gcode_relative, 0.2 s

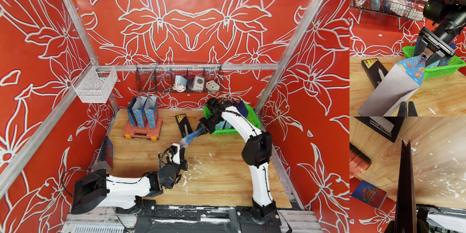R 368 -12 170, -14 60 -79, -68 -64 -36, 25. L 230 70 207, 93 -35 -5, -34 -92 20, 0. Camera -151 72 881, 67 6 -74, 7 -100 -2

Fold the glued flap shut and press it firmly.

T1 G91 G1 X0.0 Y0.0 Z0.0 A0.0 B0.0 C0.0 S21.2
T2 G91 G1 X10.6 Y4.4 Z3.7 A-0.1 B0.9 C-2.2 S0.0
